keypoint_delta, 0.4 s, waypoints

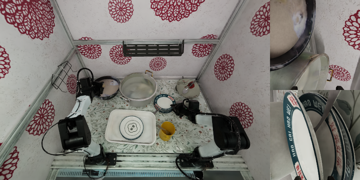R 286 790 478, -54 53 65, 31 84 -44, 28. L -267 634 586, 25 49 83, 13 -87 48, 41. Camera 857, -2 76 64, 100 2 0

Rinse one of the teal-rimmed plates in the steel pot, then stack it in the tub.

R498503502502496506504504502 L500500500499504498501496502
